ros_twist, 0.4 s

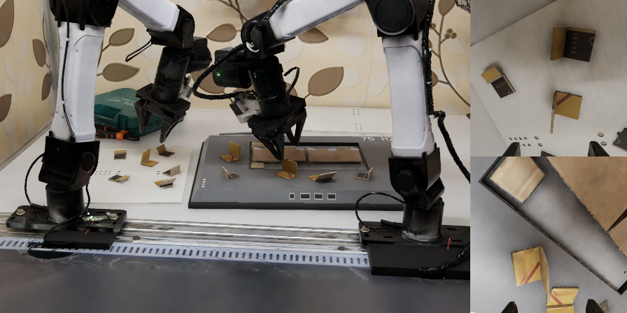R 195 -73 96, 30 -24 -93, 71 -60 38, 44. L 310 215 77, 13 32 -94, -27 -90 -34, 46. Camera -973 -93 534, 93 10 -37, 10 -99 0

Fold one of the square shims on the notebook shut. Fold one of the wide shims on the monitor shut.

right_twist: {linear: {x: 0.000, y: 0.001, z: 0.000}, angular: {x: 0.00, y: 0.00, z: 0.00}}
right_gripper: {position: 0.044}
left_twist: {linear: {x: 0.002, y: 0.001, z: -0.015}, angular: {x: 0.03, y: 0.02, z: -0.02}}
left_gripper: {position: 0.045}
